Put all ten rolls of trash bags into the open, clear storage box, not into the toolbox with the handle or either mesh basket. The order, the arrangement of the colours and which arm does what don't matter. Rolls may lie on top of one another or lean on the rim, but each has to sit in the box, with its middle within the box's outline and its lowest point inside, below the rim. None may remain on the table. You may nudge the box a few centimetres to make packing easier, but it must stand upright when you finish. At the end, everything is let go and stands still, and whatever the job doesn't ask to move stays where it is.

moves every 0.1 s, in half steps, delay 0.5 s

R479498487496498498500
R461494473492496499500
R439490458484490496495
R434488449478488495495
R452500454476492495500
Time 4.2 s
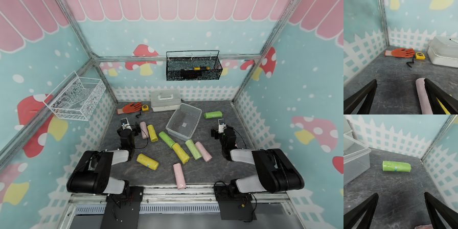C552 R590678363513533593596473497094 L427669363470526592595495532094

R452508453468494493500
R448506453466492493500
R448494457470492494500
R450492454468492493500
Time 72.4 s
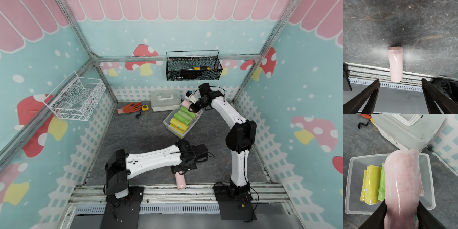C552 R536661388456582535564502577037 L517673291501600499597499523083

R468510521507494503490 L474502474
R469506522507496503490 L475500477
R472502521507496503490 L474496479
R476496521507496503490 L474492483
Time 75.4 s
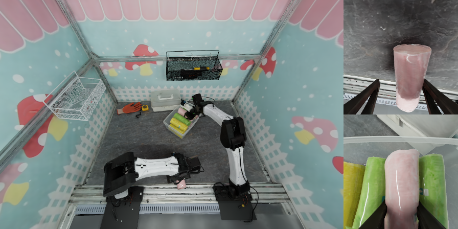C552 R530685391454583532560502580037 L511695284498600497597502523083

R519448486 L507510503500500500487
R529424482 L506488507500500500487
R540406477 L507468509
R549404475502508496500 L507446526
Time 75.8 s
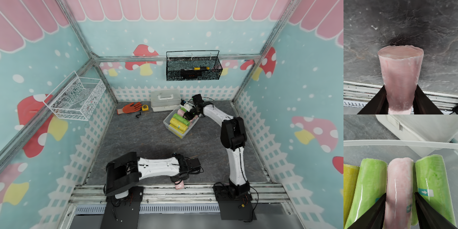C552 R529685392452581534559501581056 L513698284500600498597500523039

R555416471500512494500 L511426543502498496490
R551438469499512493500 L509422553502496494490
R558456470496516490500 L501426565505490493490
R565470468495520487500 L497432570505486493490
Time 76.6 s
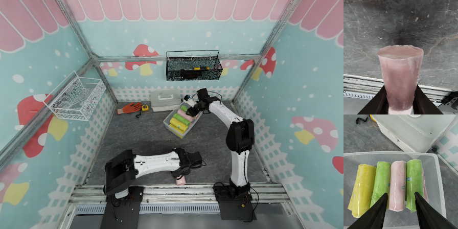C552 R535669389453580537561499579056 L514689289501600498597500525039

R575486464495524487507 L501454587507480492490
R576488462495524487507 L502458590507480494490
R575490464495524485500 L502466590506480496490
R576492462495524485507 L502470591504480495490
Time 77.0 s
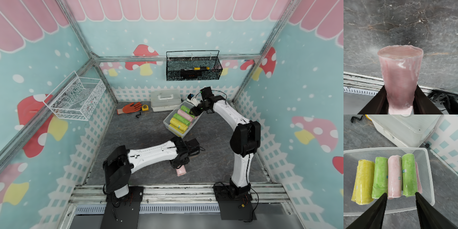C552 R541665387459582540566496575060 L513680301504600500594496534038

R576492462495524485507 L500468591504480495490
R576494462495524487500 L500468591505480493490
R576494462495526487506 L502468590505480493490
R576496462495526487506 L502470590505478493490
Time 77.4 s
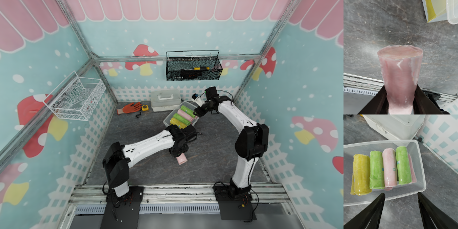C552 R549662384465583543571494570067 L513672314510599504589490545038

R575496459495524487500 L504470590505478493490
R577496460495524487500 L501476593505476493490
R575496459495524487500 L500480595503476493490
R575498459495524487500 L499484592503474493490
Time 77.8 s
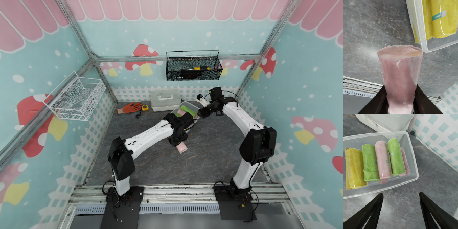C552 R557660381473584546576490564075 L513666327512599508582485555039

R574498457493524486500 L498496594503474493490
R571500458493524486500 L498506590502476494490
R567500458495522487500 L499514582502478494490
R557502461494520489500 L500516565500482496490
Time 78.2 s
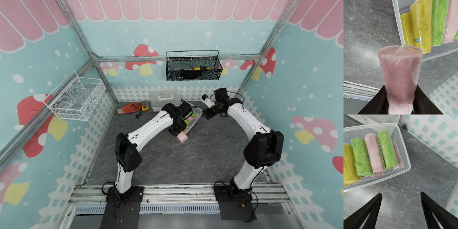C552 R566659378480585548581487557079 L513660341515598513576480562039

R554502464493516491500 L499522549500486496490
R548502466495514491500 L499524540502490496490
R547504465494512493500 L498528536502492496490
R542504465494512493500 L501530539502492496490
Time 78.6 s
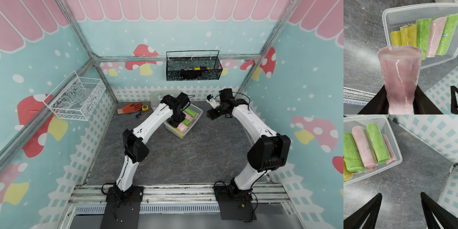C552 R574657375487586550585483551079 L513658355517597516567476570039

R536500469494510493500 L503532540502492496490
R534502469494508493500 L506532539502494496490
R533504468494508493500 L508526540504494495490
R534504469494508493500 L509516542507494494490
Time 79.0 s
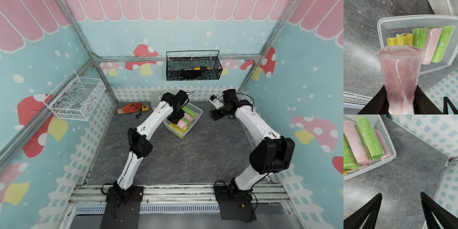C552 R579657373492586550587482546079 L512660361517597517563476574039

R533504468494508493500 L509512542509494495490
R527504470494506493500 L506510537507494494490
R523506470494506493500 L505512530506494496490
R520506472494506493500 L504510528506494496490
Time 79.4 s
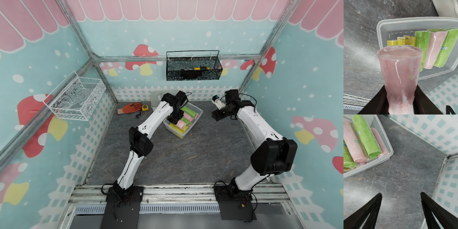C552 R582656373493586550588481544079 L511664362516598515562478575039

R519506473494506493500 L504510528506496496490
R519506473494506493500 L503510525506496496490
R517504479495506496500 L501510524503496497490
R512502486497504497500 L501510520
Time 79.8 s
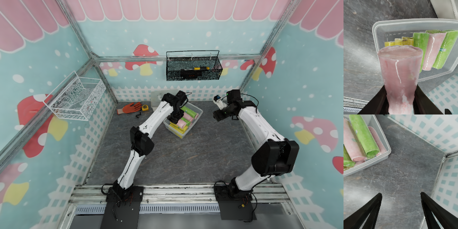C552 R584656372494586550588481543079 L512664364517597516561477575039

R507502492 L502504516
R502504496 L505502509
L505496504
L504496502
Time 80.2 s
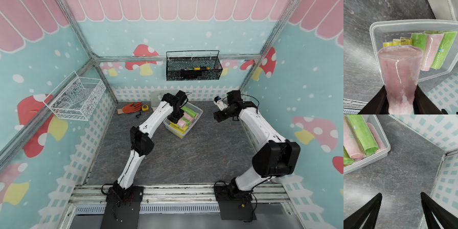C552 R585656370496587549588480543079 L512665366517597517561476576039

L502496501
hold
hold
L498504495
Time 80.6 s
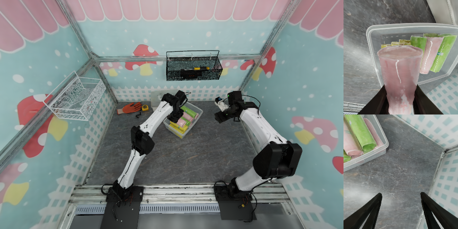C552 R586657368498588548588479542079 L512666368518597518560475576039

L498504495
L498504495
L498504495
L498504495
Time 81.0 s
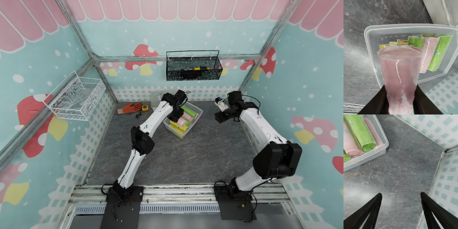C552 R586657368498588548588479542079 L513665368519596519559473576039

L500504496
L500502496
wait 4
L499510497
L497520497
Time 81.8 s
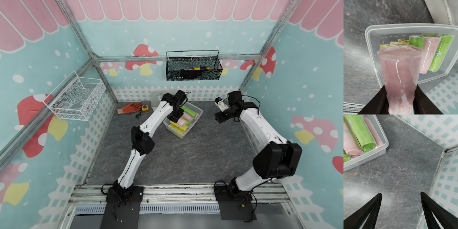C552 R586657368498588548588479542079 L512666368518597519559474576039

L497532497500500500490
L504516506509502495490
L510496513515502491490
L510488517518502488490
L513484521518500488490
L512486518515500489490
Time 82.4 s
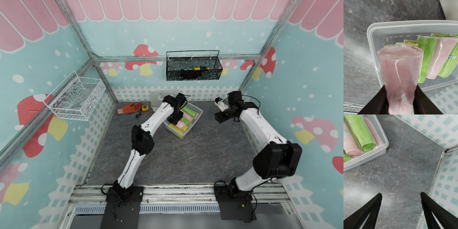C552 R586657368498588548588479542079 L511674366514598512560482578039

L511486515514502493520
L509486515511502494520
L506482511509500495514
L499484502
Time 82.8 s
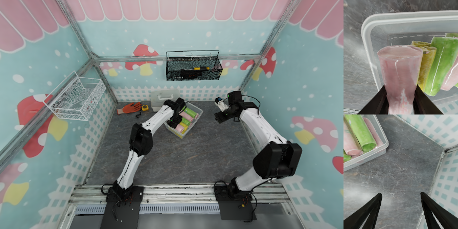C552 R586657368498588548588479542079 L510681365513599511560483578039

L495466496
L493448495
L488414487
L483386478505502498500
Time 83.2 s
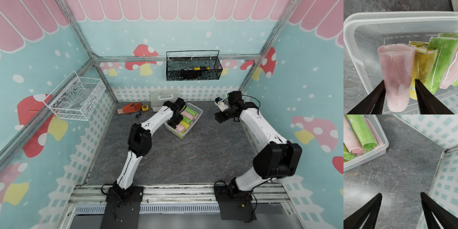C552 R586657368498587548588479542079 L512680367517597516560477577056

L471372460508502497509
L460358445509500495509
L455358436510500496520
L453372435509500495516
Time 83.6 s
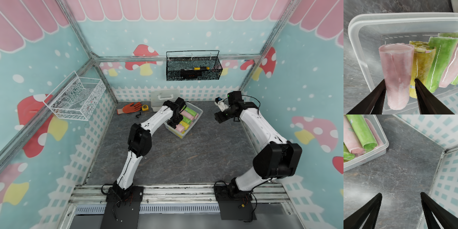C552 R586657368498587548588479542079 L511678366516597516560478577057

L466424452504500500508
L477466471
L488490487
L491496494
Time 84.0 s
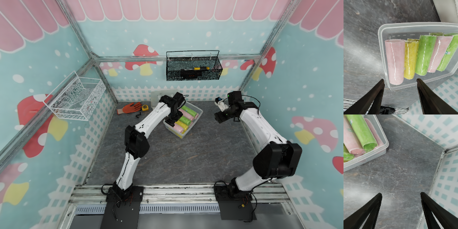C552 R586657368498587548588479542079 L508663362518597518559475576068

L493492497
L494492498
L494490498
L496488498
